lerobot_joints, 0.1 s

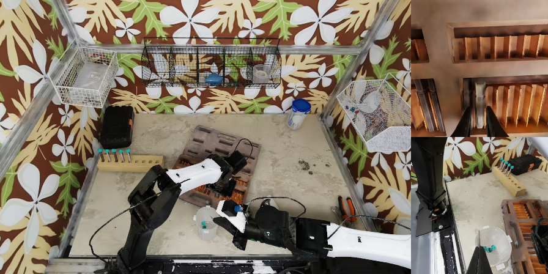R joints 76 57 41 -8 7 3, 101 28 228, 32 85 -42, 93 -36 -2, 2. L joints -49 117 86 -49 -5 -26, 285 -1 37, 15 -7 -99, -39 -92 0, 16. Camera -116 60 885, 63 0 -78, 0 -100 0
{"right_j1.pos": 75.6, "right_j2.pos": 56.6, "right_j3.pos": 40.7, "right_j4.pos": -8.4, "right_j5.pos": 6.9, "right_j6.pos": 3.1, "right_grip.pos": 2, "left_j1.pos": -49.0, "left_j2.pos": 117.0, "left_j3.pos": 85.5, "left_j4.pos": -48.8, "left_j5.pos": -4.8, "left_j6.pos": -26.3, "left_grip.pos": 17}

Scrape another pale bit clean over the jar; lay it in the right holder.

{"right_j1.pos": 75.6, "right_j2.pos": 56.6, "right_j3.pos": 40.7, "right_j4.pos": -8.4, "right_j5.pos": 6.9, "right_j6.pos": 3.1, "right_grip.pos": 0, "left_j1.pos": -48.0, "left_j2.pos": 111.1, "left_j3.pos": 88.7, "left_j4.pos": -54.5, "left_j5.pos": -6.8, "left_j6.pos": -25.4, "left_grip.pos": 17}
